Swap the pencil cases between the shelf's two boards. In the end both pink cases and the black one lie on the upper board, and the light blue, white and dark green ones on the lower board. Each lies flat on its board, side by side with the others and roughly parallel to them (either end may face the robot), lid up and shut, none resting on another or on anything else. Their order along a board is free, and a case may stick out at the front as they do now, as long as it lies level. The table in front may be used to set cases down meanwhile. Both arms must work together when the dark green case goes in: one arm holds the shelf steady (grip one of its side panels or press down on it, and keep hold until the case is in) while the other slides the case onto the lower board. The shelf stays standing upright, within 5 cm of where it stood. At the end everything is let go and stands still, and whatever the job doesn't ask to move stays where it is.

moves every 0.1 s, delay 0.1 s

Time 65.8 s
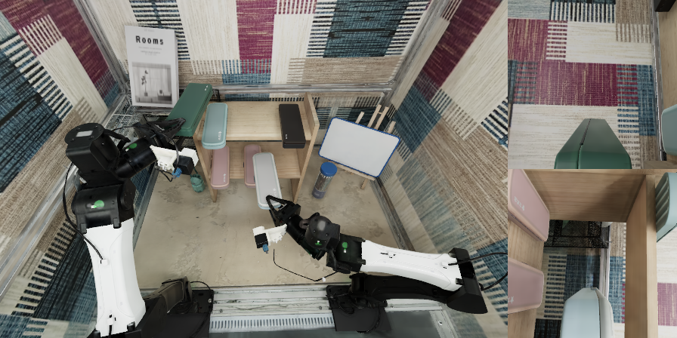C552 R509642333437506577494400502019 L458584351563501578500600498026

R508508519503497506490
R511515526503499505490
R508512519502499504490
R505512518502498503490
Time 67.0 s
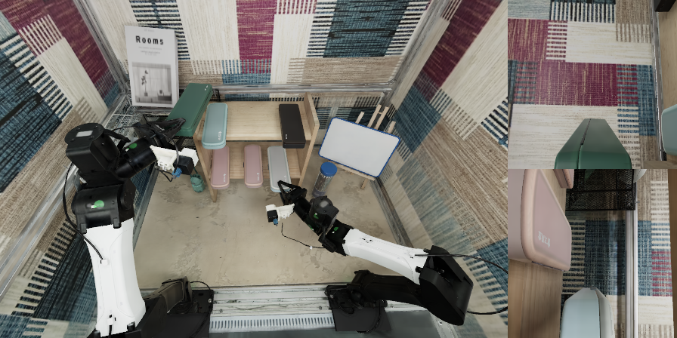C552 R521659358442504581497400503019 L458584351563501578500600498026

R506514516503498503490
R506511513503498503490
R507509513504499503490
R508510513503500502490
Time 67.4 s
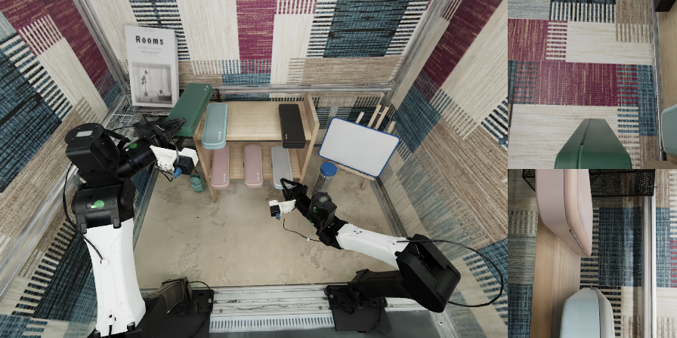C552 R524666366443505582497400504019 L458584351563501578500600498026

R510513513
R506507505
R502502500
R500502497501499501540
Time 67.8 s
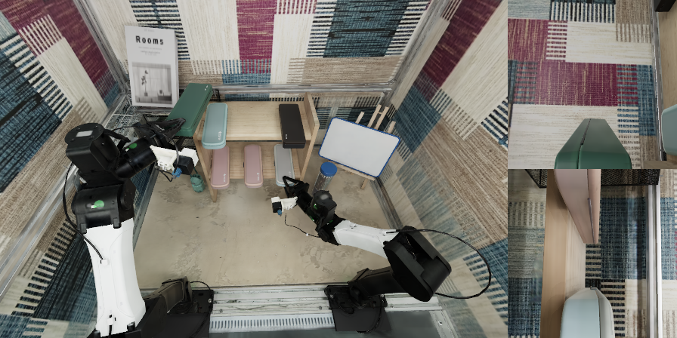C552 R526669370445504583498400503019 L458584351563501578500600498026

R500502497501499501540
R500504497500499500540
R501506497500499500536
R500507497499499499531
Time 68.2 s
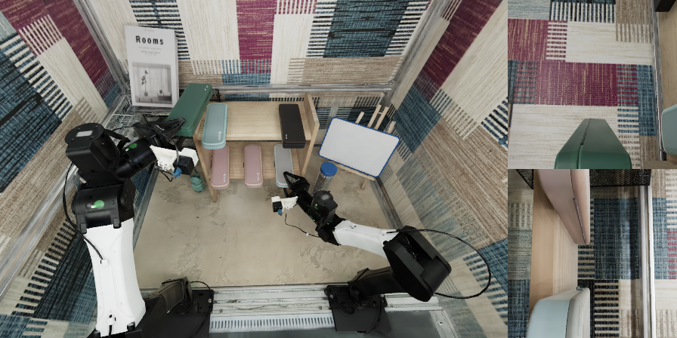C552 R526667370444501583499400501070 L458584351563501578500600498026

R500507498499500499514
R500504500
R500503500
R501503500
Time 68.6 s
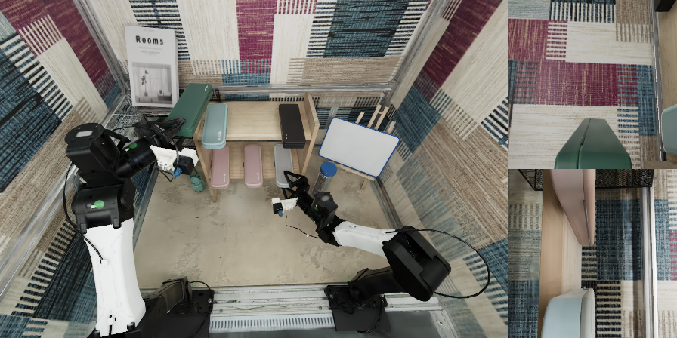C552 R527669370444501583499400501092 L458584351563501578500600498026

R491505494499503499500
R483508487499505499500
R473503480499504499500
R473498480500503499500
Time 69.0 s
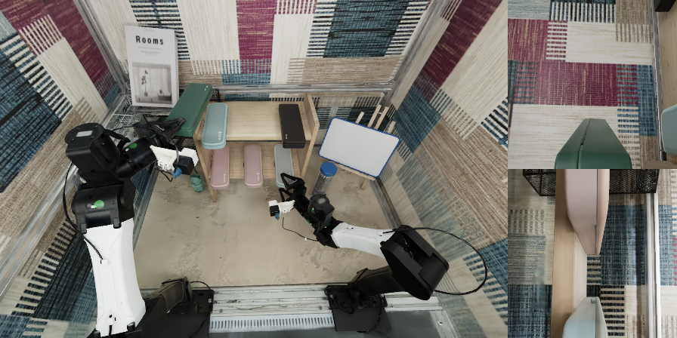C552 R522671366443503582498400502092 L458584351563501578500600498026

R479492485501504500500
R487491493501505500500
R489489495501504500500
R489488497501503500500
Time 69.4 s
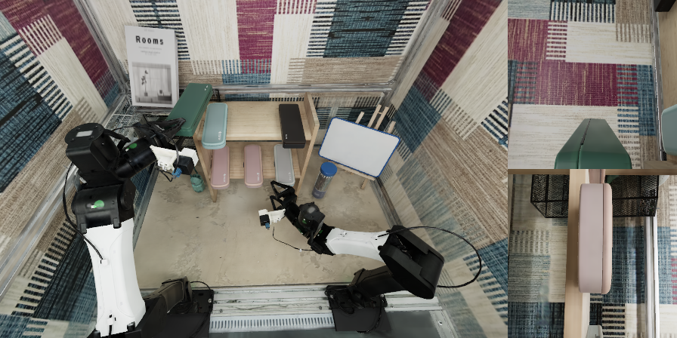C552 R514671359442503581497400502092 L458584351563501578500600498026

R489489496
R489489496501501500500
R491491498
R492492499500501500500
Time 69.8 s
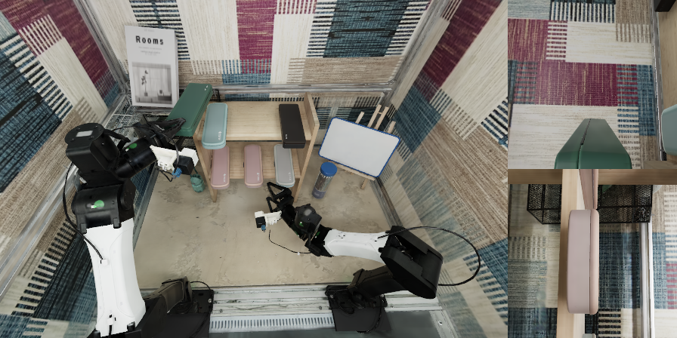C552 R510669357441503581498400502092 L458584351563501578500600498026

R492492499
R492492498501500500500
R491491498
R493492500
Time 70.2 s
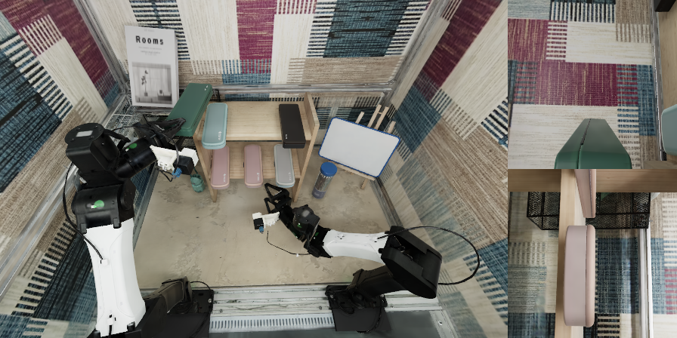C552 R508669355441503580498400502092 L458584351563501578500600498026

R495491501
R497492502
R498492503
R498492503
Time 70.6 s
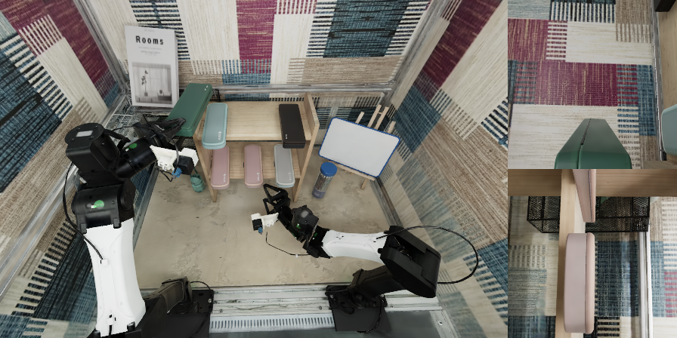C552 R507668355440503580498400502092 L458584351563501578500600498026

R498492503
R498494502
R499498501
hold
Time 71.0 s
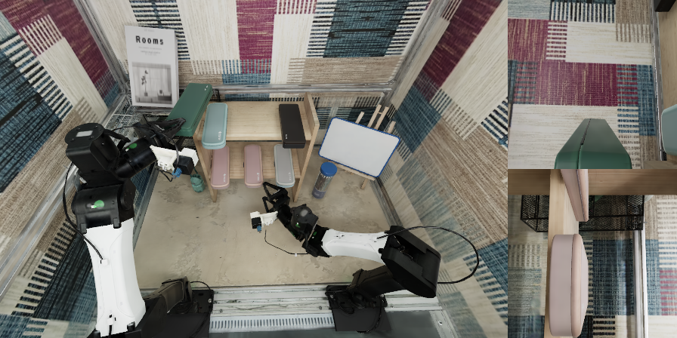C552 R507666355441501581499400501092 L458584351563501578500600498026

hold
hold
hold
hold
